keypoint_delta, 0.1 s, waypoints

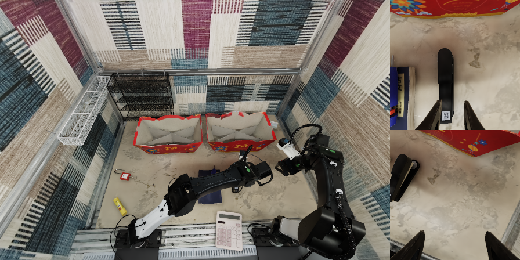R 408 709 374, -18 90 39, 90 -1 44, 77. L 220 791 366, 12 85 52, 99 -7 -11, 30. Camera 903, -1 77 64, 100 1 0

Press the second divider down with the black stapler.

R500500501497500498505500501 L500526502482498512481491508
